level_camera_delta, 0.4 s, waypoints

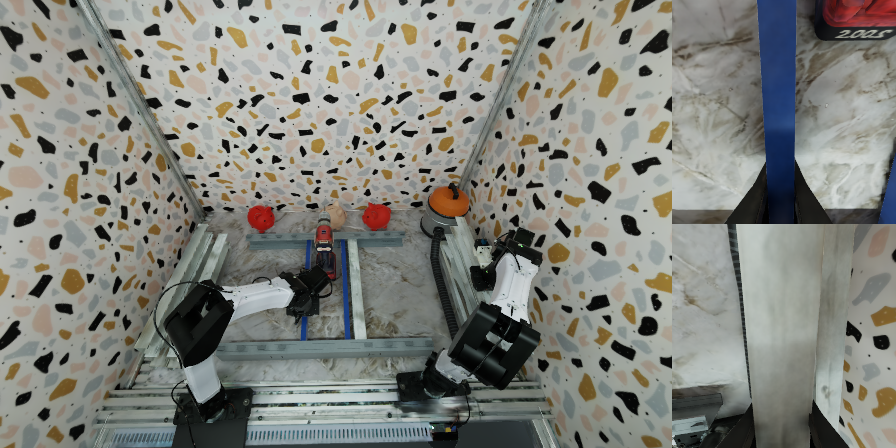R 434 723 402, 12 96 26, 99 -12 -3, 33. L -109 861 388, -1 97 26, 100 0 2, 16. Camera 891, -1 74 67, 100 1 0

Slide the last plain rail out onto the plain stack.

R508541507501497504467 L498501499500501500484
